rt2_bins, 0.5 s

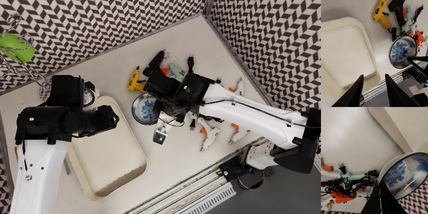R 293 -82 155, 16 18 -97, 70 67 24, 5. L 334 93 209, 9 -33 -94, -21 -93 30, 45. Camera 146 5 750, 28 -14 -95, -45 -90 0

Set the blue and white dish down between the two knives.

0 125 144 128 128 127 140 255 128 128 128 128 128 128 130
